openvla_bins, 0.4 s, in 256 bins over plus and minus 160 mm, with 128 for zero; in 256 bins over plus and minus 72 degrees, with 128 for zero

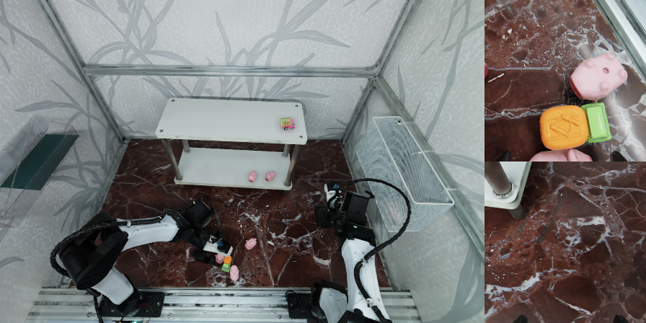R 293 170 832, -6 -9 99, 100 -5 5, 53. L -77 336 835, 62 67 40, -39 71 -58, 62. Camera 894, 0 -62 -78

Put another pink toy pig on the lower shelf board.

128 128 128 128 128 128 150 128 128 128 128 128 128 128
